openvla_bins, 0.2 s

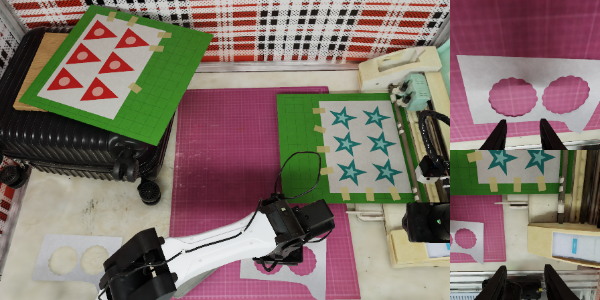R 369 140 694, 4 22 97, 100 -1 -4, 43. L 115 235 824, 8 45 89, 99 2 -10, 34. Camera 902, -4 -46 -89

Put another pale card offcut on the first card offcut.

128 128 128 128 128 128 119 143 129 129 129 128 128 97
